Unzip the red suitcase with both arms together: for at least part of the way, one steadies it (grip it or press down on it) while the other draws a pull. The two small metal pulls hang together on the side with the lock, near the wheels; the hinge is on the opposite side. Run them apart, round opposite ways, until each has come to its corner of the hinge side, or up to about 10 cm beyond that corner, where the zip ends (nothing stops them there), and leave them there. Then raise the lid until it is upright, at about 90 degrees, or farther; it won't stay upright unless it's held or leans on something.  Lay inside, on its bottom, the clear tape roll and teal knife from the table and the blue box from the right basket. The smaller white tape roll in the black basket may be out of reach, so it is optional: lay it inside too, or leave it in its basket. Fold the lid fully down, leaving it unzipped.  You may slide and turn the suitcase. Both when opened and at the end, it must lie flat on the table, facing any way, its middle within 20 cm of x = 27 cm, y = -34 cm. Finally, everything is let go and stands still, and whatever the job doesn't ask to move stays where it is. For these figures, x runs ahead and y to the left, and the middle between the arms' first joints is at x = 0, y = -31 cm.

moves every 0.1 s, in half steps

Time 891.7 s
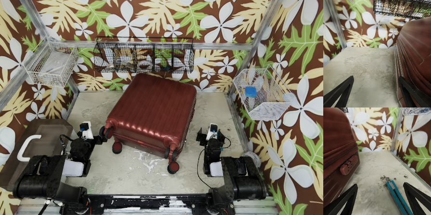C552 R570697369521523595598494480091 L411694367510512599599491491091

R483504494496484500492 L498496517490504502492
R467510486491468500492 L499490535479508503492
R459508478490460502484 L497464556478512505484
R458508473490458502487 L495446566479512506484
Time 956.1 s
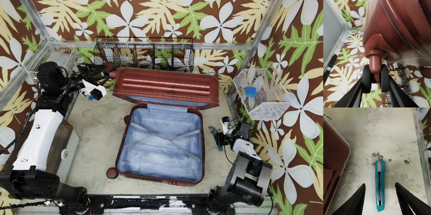C552 R586709367490579561599501514059 L443605382583505556494600499047

R498496504 L467414586548480492500
L464422594548478492500
L460430596546476491500
L457436593544476492500
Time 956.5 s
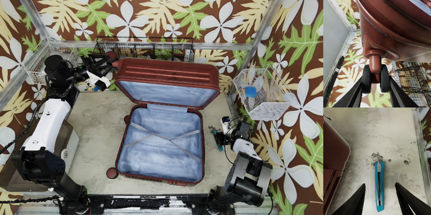C552 R586708367490578561599501514059 L444602394584496554495599515047

L455446598542476491500
L451456601540476491500
L452462599537476491500
L451474601533476492500
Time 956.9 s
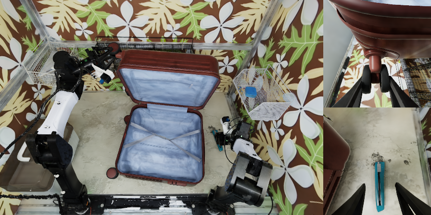C552 R586708367490578561599501514059 L445600406584488552496595530047

L447484601529476492500
L445490596522476491500
L441498589518476491500
L440502582511476490500
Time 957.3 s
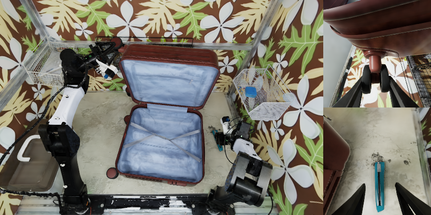C552 R586708367491578561599501514059 L446599414584482550496592539047

L438506577507476490500
L436510573504476491500
L436512569503476490500
L435512566500476491500
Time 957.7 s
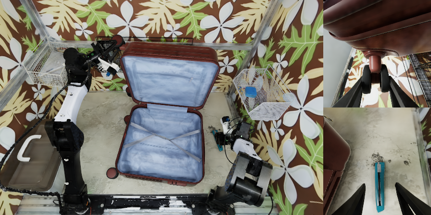C552 R586708367490578562599501514059 L447599420584479549497589545047

L433514565500476491500
L433514565500476491500
L432516563498476490500
L431518564496476489500
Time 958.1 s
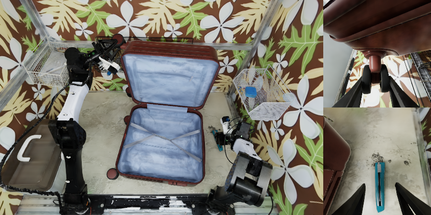C552 R586708367490578562599501514059 L447599421585478548496588548047

L430520566494476488500
L431518564493476488500
L430518562491476487500
L432518558489476486500
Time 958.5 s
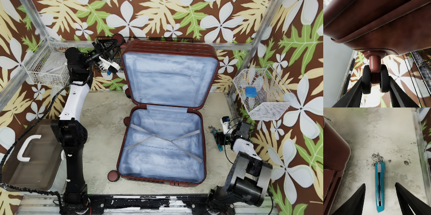C552 R586708367490578562599501514059 L447599423585477547495586551047

L434516555487476485500
L434516555487476485500
L434516555487476485500
L436514554487476485500
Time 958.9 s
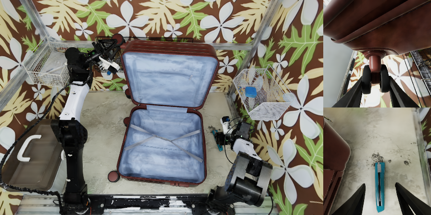C552 R586708367490578562599501514059 L446600423585477547495586551047

L437514552487476485500
L441512549487478485500
L439512548487478485500
L442510547487478485500
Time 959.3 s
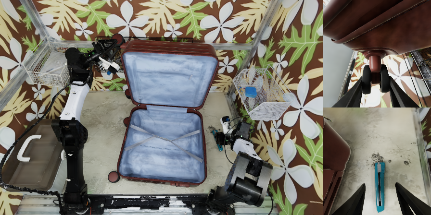C552 R586708367490578562599501514059 L446600423585477546495585552047

L442510547485478484500
L445510545485478484500
L444510546485478484500
L444510546485478484500
L445510545485478484500
L445510545485478484500
L444510546485478484500
L444510546485478484500
L444510546485478484500
L444510546485478484500
L445510545485478484500
L500500500500500500500
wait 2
L496500503
L496500503
L496500503
L496500503
L496500503
L496500503
L490500506499496497500
L486500511498494495500
L482502514496492494500
L476502517497492492500
L473504520495490491500
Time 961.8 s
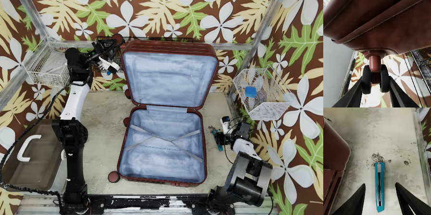C552 R586708367490578562599501514059 L446600423586477546495585553047

L468506525494488490500
L465506527492486489500
L459508529490486489500
L455510534491484487500
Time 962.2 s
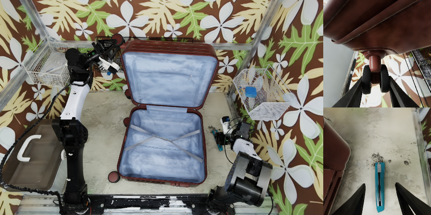C552 R586708367490578562599501514059 L446600423586476546495584554047

L451510536489482486500
L451512536487482485500
L451512536486484487500
L453512537485484486500
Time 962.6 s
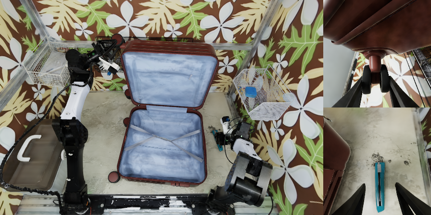C552 R586708367490578562599501514059 L446600423585475546495583556047

L454512535485484486500
L454512535485484486500
L454512535485484486500
L454512535482484487500
